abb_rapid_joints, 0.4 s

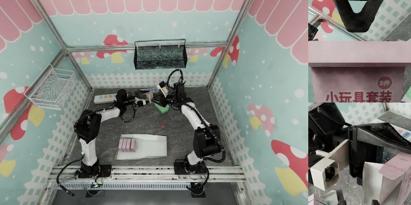R joints 10 88 70 -16 -58 -4, 366 -92 266, 28 91 -30, 82 -39 -41, 23. L joints -27 117 73 42 48 60, 432 -50 219, 27 -96 -2, -51 -12 -85, 65. Camera -152 -93 922, 60 0 -80, -3 -100 -2
T_ROB_R: MoveAbsJ [10.5,88.2,69.8,-16.0,-58.2,-4.3], vmax, fine, tool0;
T_ROB_R: g_MoveTo 23.4;
T_ROB_L: MoveAbsJ [-27.1,117.0,73.3,41.9,48.0,59.8], vmax, fine, tool0;
T_ROB_L: g_MoveTo 64.7;

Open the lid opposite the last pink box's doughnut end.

T_ROB_R: MoveAbsJ [5.7,82.9,65.3,-18.2,-56.5,-8.5], vmax, fine, tool0;
T_ROB_R: g_MoveTo 23.5;
T_ROB_L: g_MoveTo 60.3;
